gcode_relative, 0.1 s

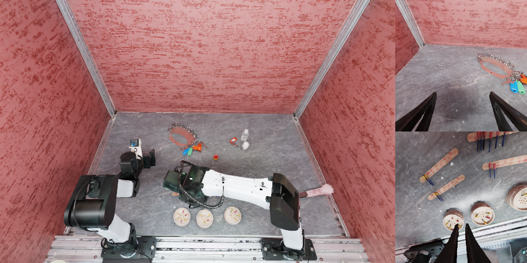R 157 60 109, 17 0 -99, -37 -93 -6, 12. L 388 308 98, 93 -2 -37, 0 -100 7, 92. Camera -124 56 882, 63 -1 -77, 1 -100 1

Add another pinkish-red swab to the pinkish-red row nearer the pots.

T1 G91 G1 X-7.0 Y9.5 Z0.5 A-0.4 B-1.9 C-0.9 S13.3
T2 G91 G1 X0.0 Y0.0 Z0.0 A0.0 B0.0 C0.0 S92.2
